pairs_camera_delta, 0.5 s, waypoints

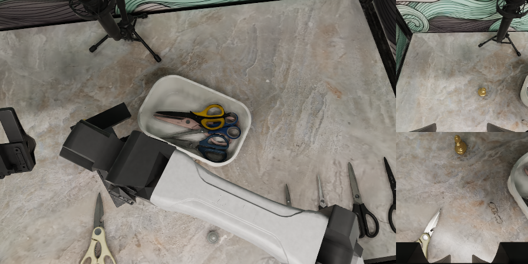R -127 112 614, -31 12 94, 83 -45 33, 31. L -320 27 541, -11 -47 87, 99 -12 6, 74. Camera 735, 0 -33 -94

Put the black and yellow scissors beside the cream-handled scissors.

R: position x=+117 y=-150 z=+63 rotation rx=+9.0 ry=-7.0 rz=-33.5 grip=+1 | L: position x=+0 y=+0 z=+0
